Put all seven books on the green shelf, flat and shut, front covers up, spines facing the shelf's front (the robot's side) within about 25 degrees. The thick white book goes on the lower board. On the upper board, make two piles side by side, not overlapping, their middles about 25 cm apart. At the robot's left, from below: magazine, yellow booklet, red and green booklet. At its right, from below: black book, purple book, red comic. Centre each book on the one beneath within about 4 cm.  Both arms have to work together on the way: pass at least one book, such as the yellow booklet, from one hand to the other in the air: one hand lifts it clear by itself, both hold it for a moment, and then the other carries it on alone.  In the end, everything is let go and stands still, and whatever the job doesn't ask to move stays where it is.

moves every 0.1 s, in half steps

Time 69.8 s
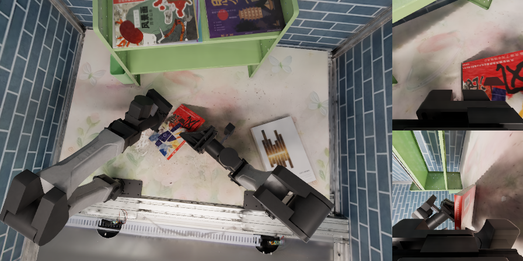C581 R487667270426513566510599491045 L466687292543578544573499432000

R500504498
hold
hold
R500504498
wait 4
R496506504498500496500 L507500491
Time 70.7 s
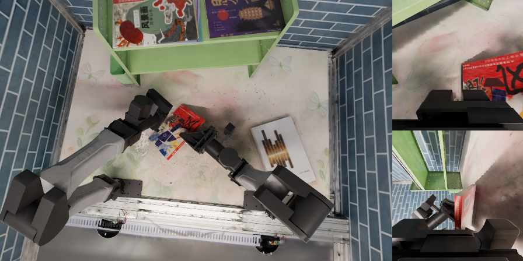C581 R487667270426514566510599491045 L467687292544578545573499432000

R493510507495500492500 L514502484
R487508511495500492500 L522502478
R482494518497500494500 L525502473
R478486521500500496500 L517502476
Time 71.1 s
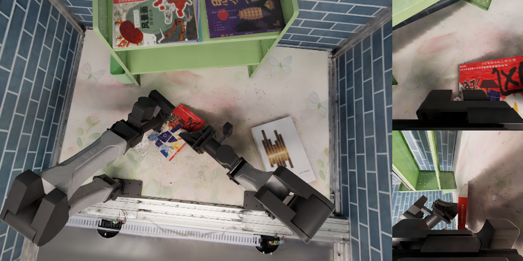C581 R487671270427522565516598485045 L468687292542578546573501432000

R478484521500500496500 L514502478
R478484522500502498500 L514502478495502494500
R478484522502502498500 L514502478495502494500
R484476520504502500484 L484496504495504494500
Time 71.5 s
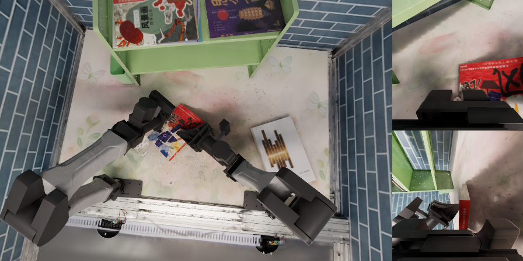C581 R485673272428529563521596481039 L468687292540578548574502433000

R490466515504502502484 L455492529493504495500
R493456513506502503482 L425476510495506494500
R495452511509502505489 L407454492502508496500
R495454511509502505478 L413426473508512495500
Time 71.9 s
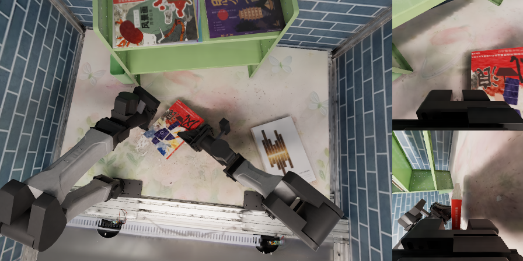C581 R484671272428530563522595480013 L454684292540580544577497436000

R495452509509502505487 L415420461510514495500
R513414507515518510489 L421422454508514497500
R531372505524536517489 L425416456508514497500
R551338508529548523489 L428404466512514497500
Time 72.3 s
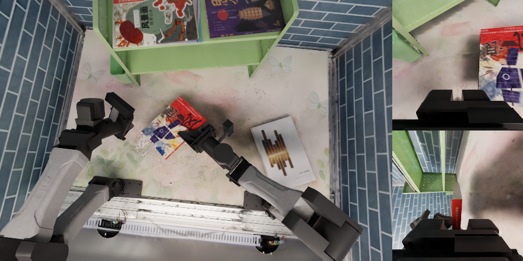C581 R486662272430526567520597483012 L440675281540582541577493437000

R568340513526554521490 L430388482518514498500
R588356531518556514490 L458414501522516498500
R599362539511556509490 L485446514522516500500
R600342547511552509490 L501474510514514500500
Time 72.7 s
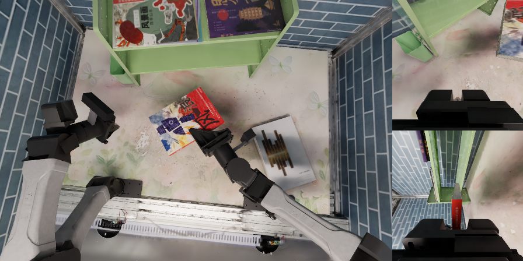C581 R496642272446517582513598488012 L431663279543579544575495434000

R596300554518548514490 L503482506508508499500
R599276558522548520490 L501482506506506499500
R600280551522546518490 L499482506506504499500
R600300549517544512490 L499484506506502501500
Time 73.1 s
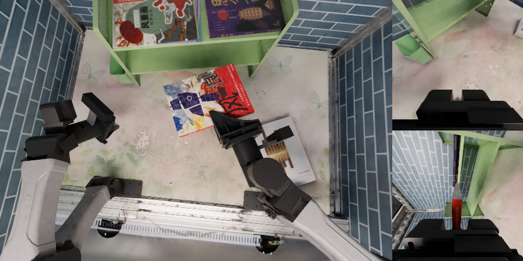C581 R512611280467510594507599492012 L431662279545578544573496432000

R598316552515542508490 L498488504
R587344581513538507490 L500494502
R574368611513534507490
R545436640506522501490
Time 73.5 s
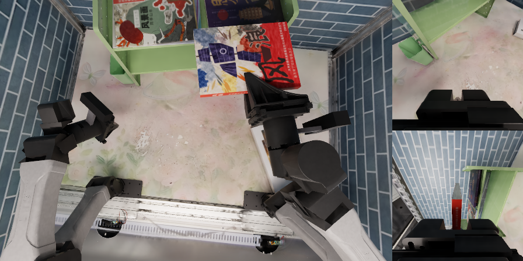C581 R527586295489502599500600498012 L431661279545578545573498432000

R517492653502508496490
R493522654
R486524646500492496490
R488514630504492500490
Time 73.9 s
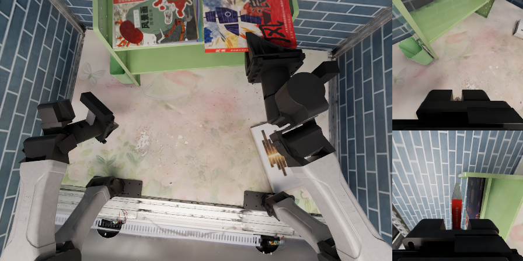C581 R529594321493508599503600492012 L431661279544578545573498432000

R495500617510494501490
R502502606510496501490
R507512602510496501490
R505504566508496501490
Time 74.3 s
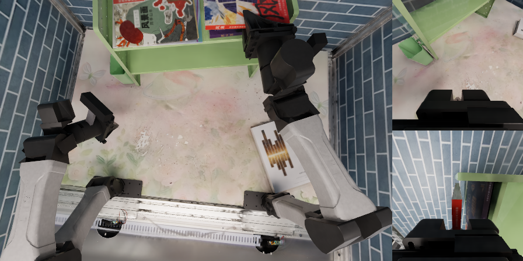C581 R530600339491507599502600493012 L431661279544578545573498432000

R502492534506498499490
R497474510508498499490
R496460504510498501490
R496462504510500501490
